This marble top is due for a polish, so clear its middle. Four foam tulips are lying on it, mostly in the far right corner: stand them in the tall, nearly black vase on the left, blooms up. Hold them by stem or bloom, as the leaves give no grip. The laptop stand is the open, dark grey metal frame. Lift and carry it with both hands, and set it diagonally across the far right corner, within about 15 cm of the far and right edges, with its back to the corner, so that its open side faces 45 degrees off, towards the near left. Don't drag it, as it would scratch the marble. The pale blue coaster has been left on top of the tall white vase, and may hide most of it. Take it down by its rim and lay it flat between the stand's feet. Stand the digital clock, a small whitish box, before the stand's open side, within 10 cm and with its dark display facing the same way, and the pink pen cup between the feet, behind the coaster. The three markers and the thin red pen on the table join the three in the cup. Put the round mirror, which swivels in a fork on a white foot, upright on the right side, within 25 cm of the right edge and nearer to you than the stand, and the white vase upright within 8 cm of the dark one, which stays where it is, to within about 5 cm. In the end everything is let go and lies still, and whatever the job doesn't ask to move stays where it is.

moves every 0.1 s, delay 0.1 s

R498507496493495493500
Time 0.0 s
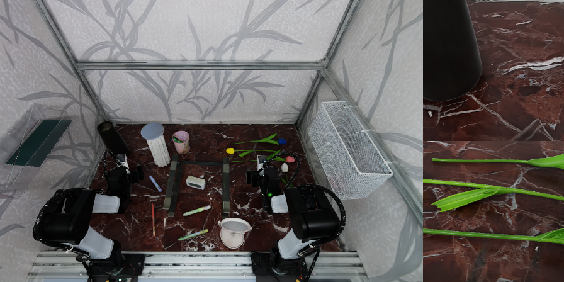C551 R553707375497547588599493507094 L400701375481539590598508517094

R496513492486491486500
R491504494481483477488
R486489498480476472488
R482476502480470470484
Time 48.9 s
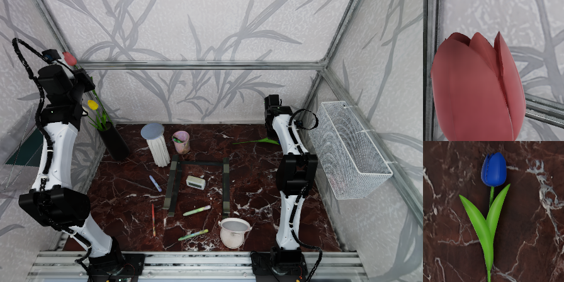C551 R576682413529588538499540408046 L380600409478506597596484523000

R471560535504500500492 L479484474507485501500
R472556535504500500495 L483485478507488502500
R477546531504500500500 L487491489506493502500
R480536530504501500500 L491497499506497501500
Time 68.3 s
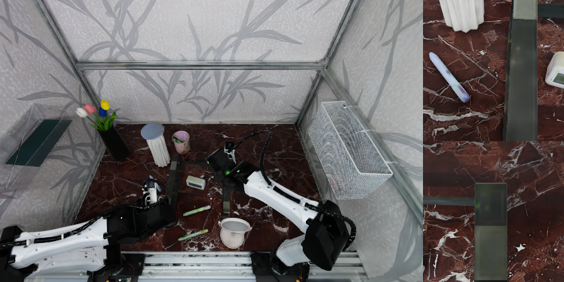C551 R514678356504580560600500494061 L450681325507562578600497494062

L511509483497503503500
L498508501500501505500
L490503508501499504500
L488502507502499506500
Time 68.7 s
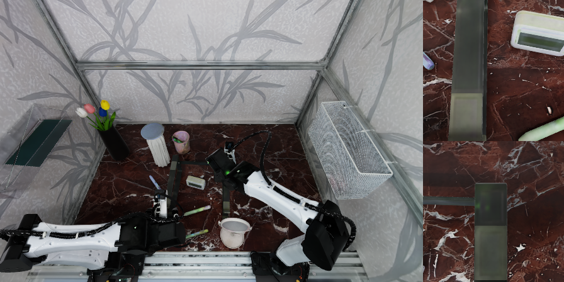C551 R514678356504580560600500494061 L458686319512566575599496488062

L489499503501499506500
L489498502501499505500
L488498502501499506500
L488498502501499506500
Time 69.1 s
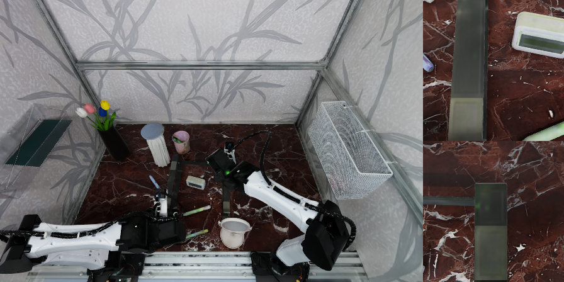C551 R514678356504580560600500494061 L458686320512565575599495488062

L488498502501499505500
L490498502501499504500
L493497502501499503500
L496497501
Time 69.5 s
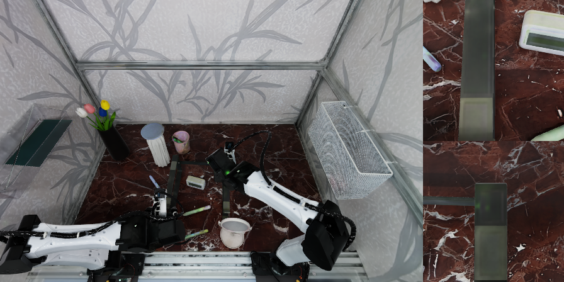C551 R514678356504580560600500494061 L456686320509566574599499489062

L498497501
L500497501
L501497502
L502497501
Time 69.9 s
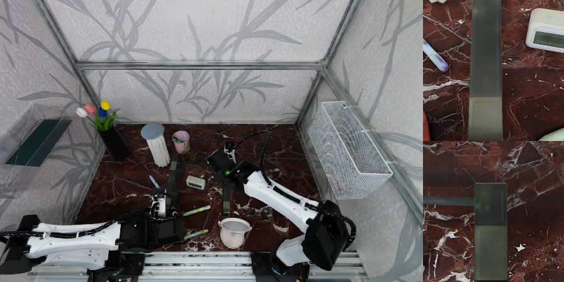C551 R514678356504580560600500494061 L455686320508566574599501489062

L502497501
L502498501
L502498500
L502498500
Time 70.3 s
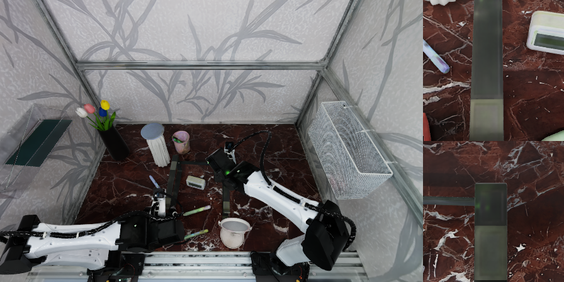C551 R514678356504580560600500494061 L455686320507566575599501489062

L502498500
L502499500
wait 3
R497504506502500501500 L506504505500503499500
R494508512503499502500 L512508510501506498500
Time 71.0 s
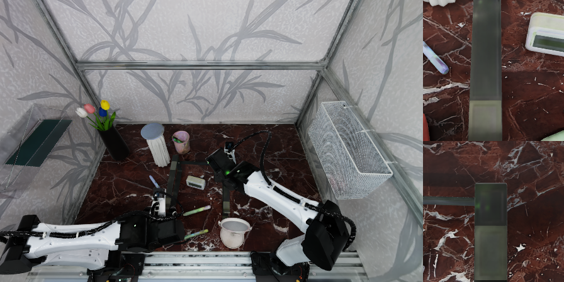C551 R514678356504580560600500494061 L455686320508565575599501489062

R495519519503499501500 L511518519501507499500
R496529526 L507529524500507500500
R497534525500500499495 L504532523498505501494
R497533521499499499495 L506528519498504499494
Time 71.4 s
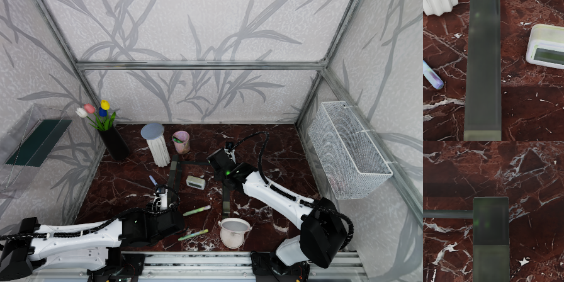C551 R514683361504578562600501493060 L455690327508563577599501489061

R496523516499499500493 L507523514498504499492
R497518514499499501495 L504523510497503500500
R497513509 L503519505497503500500
R498512504498499500500 L502516500496502500500
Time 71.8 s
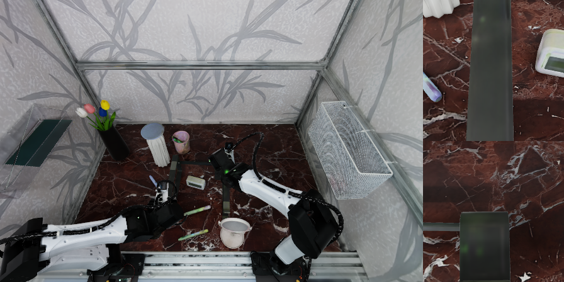C551 R515689365505579562600500492053 L454694332508563577599500490052

R498510501498499499484 L502513497496503500485
R498509501498499499484 L502513497496503501485
R498509501498499499492 L502513497496503501492
R498509501 L502513497496503501500
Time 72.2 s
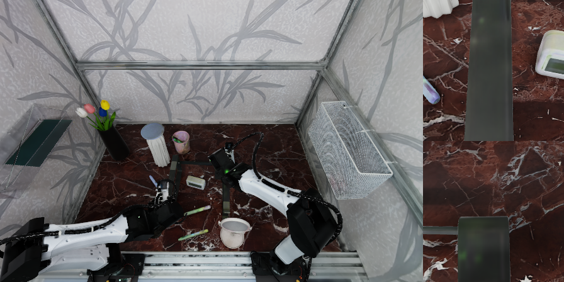C551 R515690366505578562600500492037 L454695333508563577599500490038

R498509501 L501513496496503501500
R498508501 L501511497497502501500
R499505500498499500463 L501507498498501501463
R499502500499500500463 L501503499499501500463
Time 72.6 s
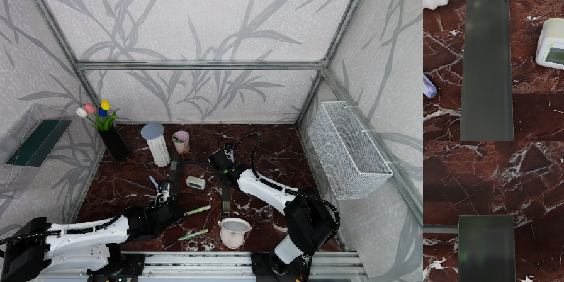C551 R514692366505579561600499492031 L454697332508565576599501488031

R500500500499500500476 L501501499499501499476
R500500500499500501476 L501501499499501499476
R500500500499500501476 L501501499499501500476
R500501499 L500502498
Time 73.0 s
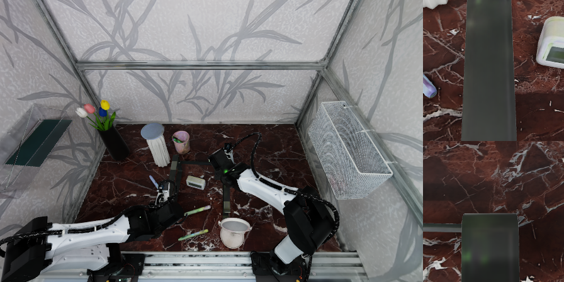C551 R514692366505579561600499493025 L454697333508565576599501488025

R501501498499500500490 L499502498
R502497497498500499490 L498498497498501502490
R503493495497500498490 L496493496498501503490
R504483495497499498490 L496484497497501503490
R505474496496499497490 L496474498497501504490
R506460500498499497490 L497462502498501504490
R505449504 L496452505500501505490
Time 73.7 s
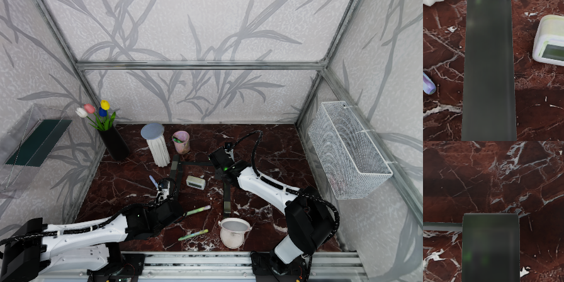C551 R515690365506582556600498493025 L455695332510568573599500487025

R504443507 L497446508502502505490
R503441507 L499444509503502505490
R508444509503501500490 L508446514503506504490
R512449511504503501490 L516449517504510503490
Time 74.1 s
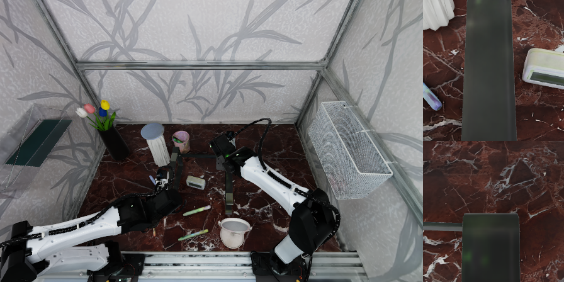C551 R516675368507582556600497493025 L456680335510568573599499487025

R528463512504507502490 L533462528504516502490
R541475513505511502490 L546473536504521501490
R553482513505514501490 L555481543505523500490
R558481512506515501490 L560481546506525499490
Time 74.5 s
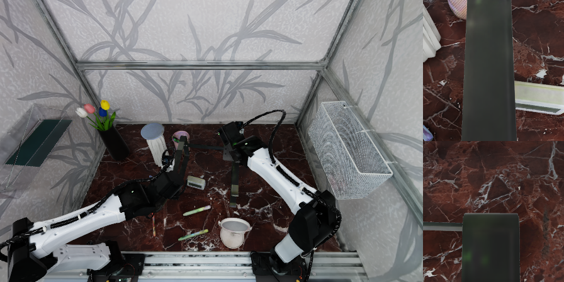C551 R526668372511583555599497484025 L463673344516569571598499479025

R559481511507516501490 L561481546507525500490
R559481511508516501490 L560481546507525500490
R557482511508516501490 L559483546507524500490
R556483513509516501490 L558485547507524500490
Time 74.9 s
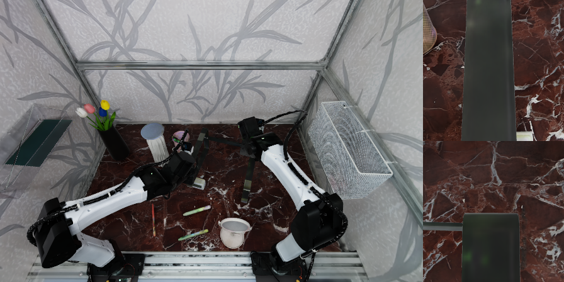C551 R545669376522584551594496467025 L478674360529569566592498462025

R554484515510516501490 L558487547507523500490
R553486518510516501490 L557489547506522500490
R551489521511515500490 L557493546506521501490
R548493524511515500490 L554497547505520501490
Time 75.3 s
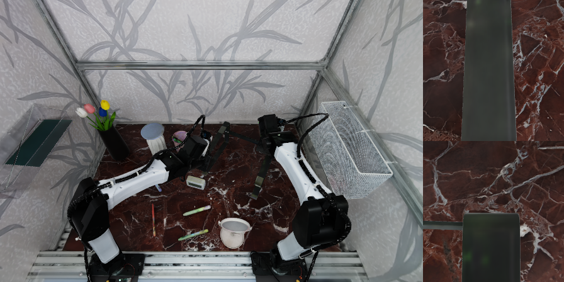C551 R564670378531584545586495450025 L496676375542568560583497445025

R547495526511514499490 L553501546504519501490
R546495526510514499490 L551504545502519502490
R544495527511514498490 L549501546504516500490
R541492528512513498490 L547498546505514499490
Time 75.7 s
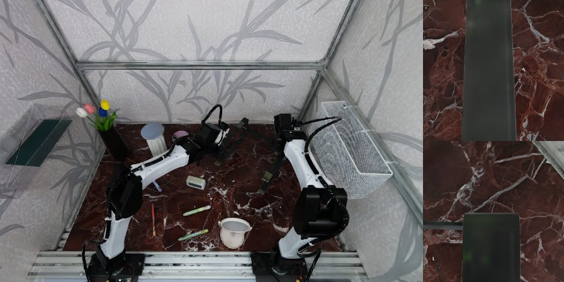C551 R579675382537584540578496437025 L510680389550569553574498433025

R529494526512509497490 L534498537507508497490
R519496523512506497490 L522499529508504496490
R508499515510502497490 L508502516506500497490
R504503510508502497490 L504504511505499498490
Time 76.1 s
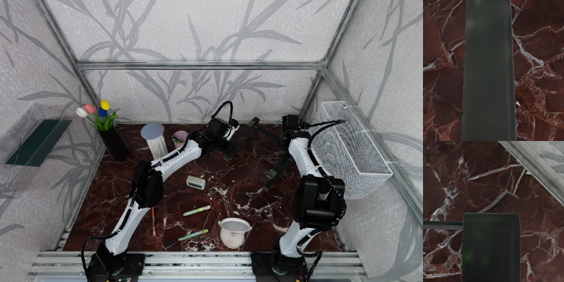C551 R590682386541584536570496429025 L522687401556568547566498425025

R502497509508501497490 L503499508505499498490
R503490510508501497490 L503494508505499497490
R504485511508501497490 L503489509505498497490
R503483511508501497490 L503487509505498497490
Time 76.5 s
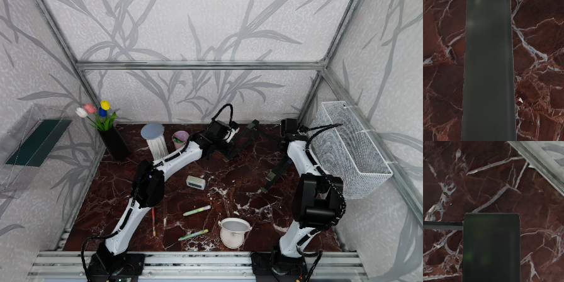C551 R590687386541584536570496429025 L523691401556569546565498424025

R502483511508500497490 L503487509505498497490
R502483511508500497490 L503487509505498497490
R503483510508501497490 L503487508505498497490
R503485508507501497490 L503489507504499497490
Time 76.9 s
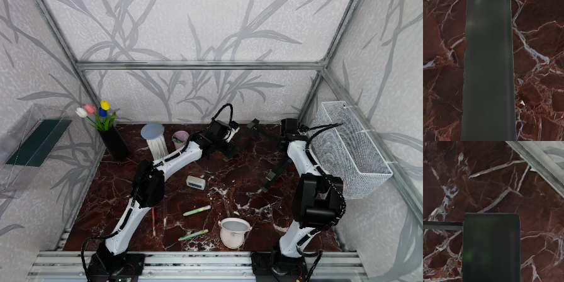C551 R590686386541583537570497429025 L523690402556568547565499424025

R503487505505501497490 L503490504503499497490
R504489503504502498490 L503492502
R504490501503502498490 L502493501
R503491500502502498490 L502494500
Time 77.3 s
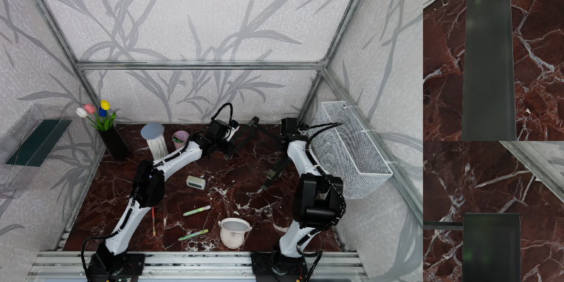C551 R590685388542582540571499429025 L523689403556566550566501425025

R503492499502502498490 L502495500
R503493499 L502496499
R502495500 L501496499
R501497500 L500498499
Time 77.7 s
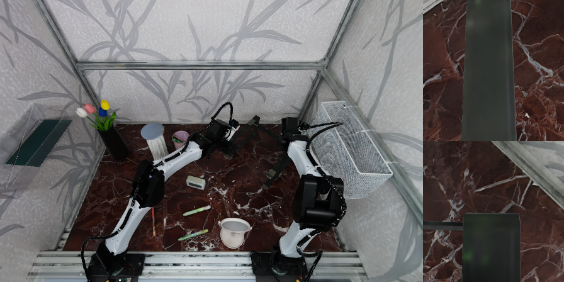C551 R590683388543580541570498429025 L523688404557565550566501425025

L499498499
hold
L499498499
hold
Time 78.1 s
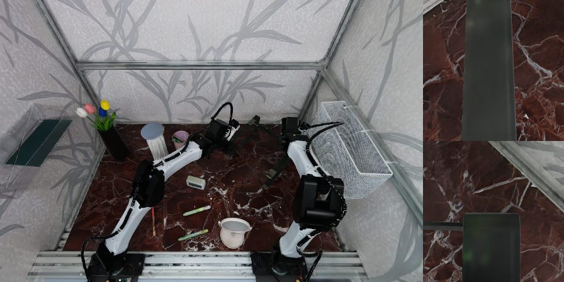C551 R591683388544580541570498429025 L523688404557565550566501425025

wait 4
R501504502502501501490 L500503500
R501508504503501501490 L501506501501500499490
R501515504503501501490 L501513501
R500523504 L501520501
R499527502 L500525500
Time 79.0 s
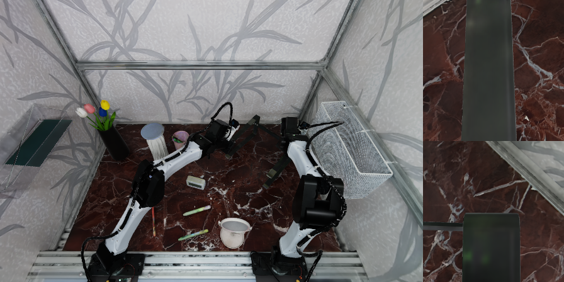C551 R591683389544579542570498429025 L524689404557564551566501425025

R499527502501501502490 L500525499499500500490
R498525502 L499522499
R498523503500500502490 L499521499
R498522502 L499519499499500501490
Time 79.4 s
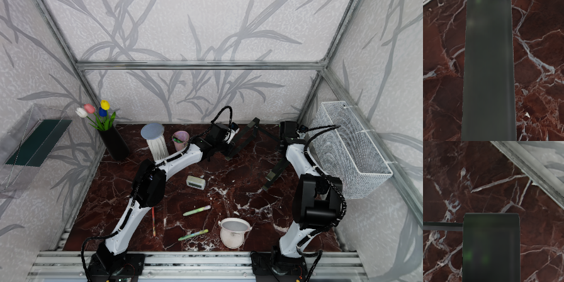C551 R591687388545579542570498429025 L524693404558564551566500425025

R498520502 L498517498
R497519502499500503514 L498515499498500502514
R497519502499500503513 L498516499498500502514
R498519502499500503512 L499515498498500502512
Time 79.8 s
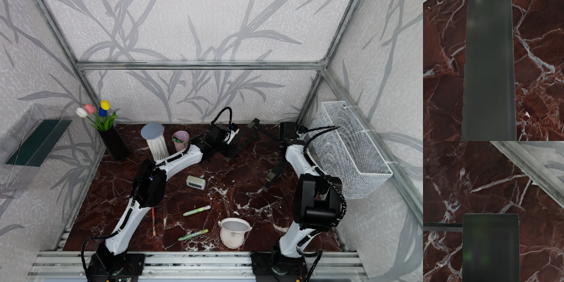C551 R591687389546577543568500427031 L524694404558564551566499425031

R495525496493496503500 L499515498500501503500
R494528492490494502500 L498515498500502504500
R493529491489494502500 L498515499500502504500
R494524492490495502513 L498513499500502503513
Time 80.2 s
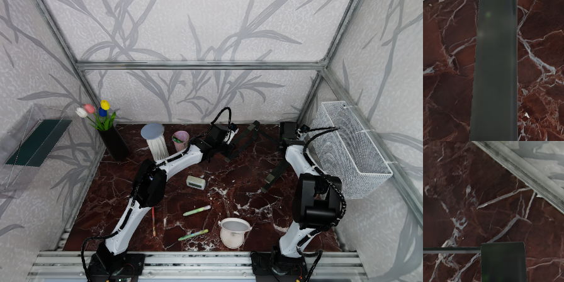C551 R592686391547575546566504425037 L524694404558564551567498426037

R494521492491496503513 L499512499500502503513
R495521491491497503507 L499510499500501502507
R498511493494498501500 L500507500
R501494499 L500504500
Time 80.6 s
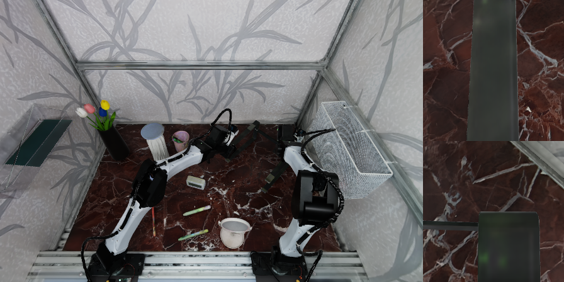C551 R590694389543581540570499428049 L523697403557565550566499425050

R502488502503500499500
R502488502504501499513 L500501500500500500512
R501489502503501499513 L500501499499500500512
R501486499502501499507 L497497497499500501507
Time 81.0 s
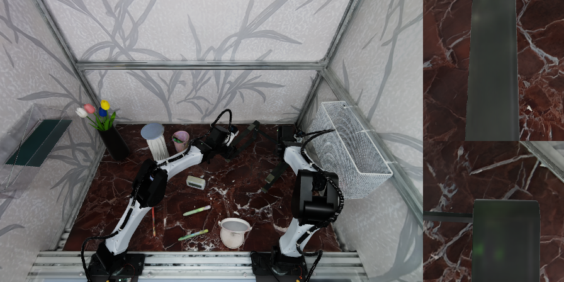C551 R590695388543582539570498429058 L523697403557565550566500425058

R500483496 L495492494
R497473493501502499500 L489479490498500502500
R495463491501502499500 L484463487499499503500
R493453491 L474439488506497507500
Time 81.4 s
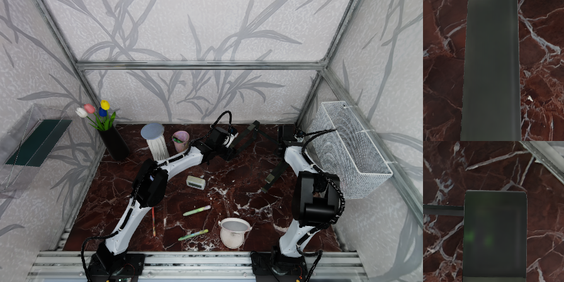C551 R590693386542582538570496429061 L522700402555568548566499425062

R492448490502502499500 L465418490513495510500
R490452492502500499500 L445414487523492521494
R490458494502499499500 L428423484529490531494
R485472490499490500500 L418441476530488539491
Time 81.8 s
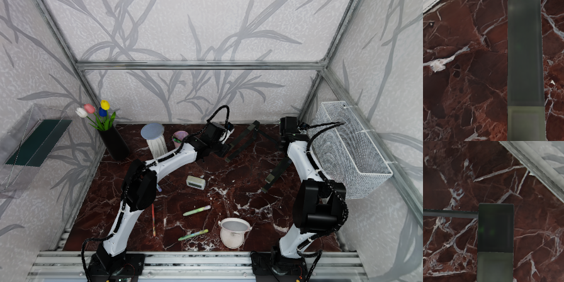C551 R587679385542582540571498429061 L511686399543569558568517429058

R479481487497482500500 L419450473530488541494
R465482471495467501500 L422451473530488541492
R453481457494455502500 L422447473531488540495
R447482444493449503500 L423441474532488539493
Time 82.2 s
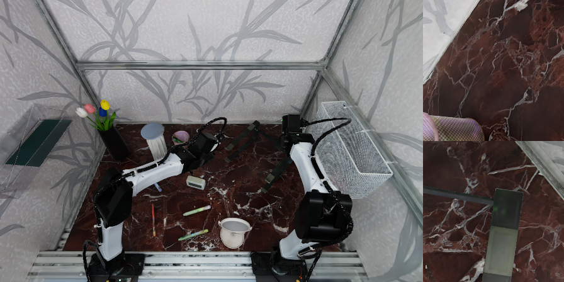C551 R582672379534583545582497443061 L489678388510564576555561442047

R444481441494446503500 L425438473532488538495
R445487440493446503500 L427439472531488536500
R446493439492447503500 L430443470530488534500
R447497438491447503500 L437449472528490529500
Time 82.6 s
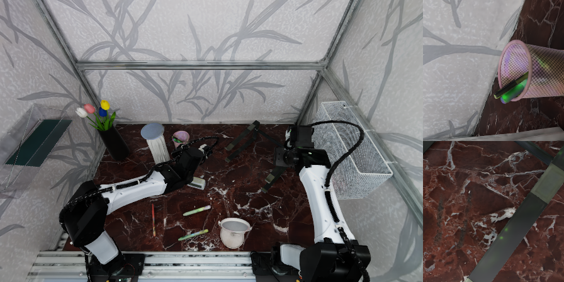C551 R568663359508584553599498489061 L468669378483540590525590465042

R448500437491448503500 L446452474526492525500
R449501436492449504495 L455458481522494518500
R451502435492449504495 L461463486520496512500
R452503436493450504500 L469472501515497504500
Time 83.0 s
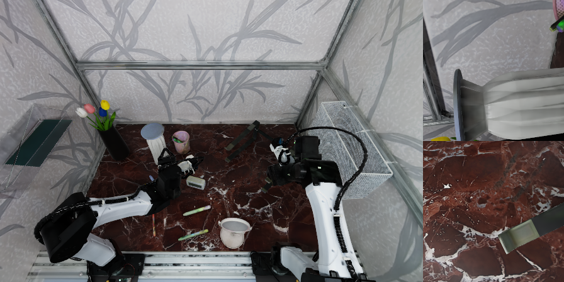C551 R555661340483587546593500536059 L453665369472515595496599483042

R452503436493451504500 L478480512510498497500
R452505438493452505500 L488482511507499494500
R453507438492454505500 L497489507504501495500
R456511440491457505500 L503491504503502496500
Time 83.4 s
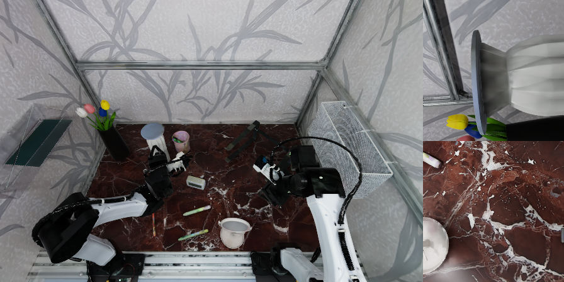C551 R544661322464589529567502575057 L445662371466507594494599491042

R458515441490459504500 L504491503503502497500
R468514453490469504500 L504491503503502497500
R476511464491478503500 L504491503502502497500
R486506479493489502500 L504492503502502497500
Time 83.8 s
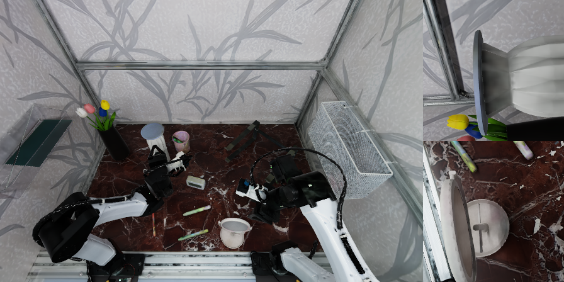C551 R533664307456589507531508595057 L445662371466506594494599491042

R492504487494495502500 L503492502502502497500
R495502491495498502500 L502493502502501497500
R496502493495499502500 L501496501
R496502493495499502500 L500496500
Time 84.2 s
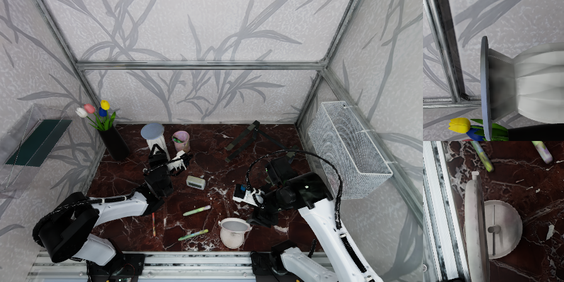C551 R532665304456589504526509596057 L446660372468506594496600493042

R496502493495499502500 L499498500
R497502494495499502500
R498502495496499501500
R499501496497500501500
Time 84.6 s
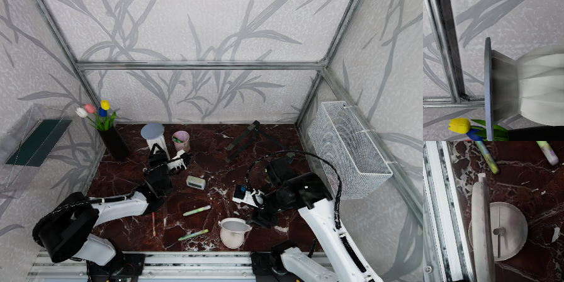C551 R531665303454589502525511596057 L446660372468505594497600493042

R500500498
hold
hold
hold
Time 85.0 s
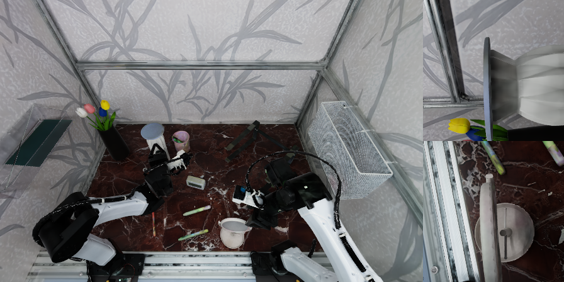C551 R531665302453588500524513596057 L446660372468506594497600493042

hold
hold
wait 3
R492505506504500499500 L500500505500502501500
R484510511508501499500 L500499511500503500500
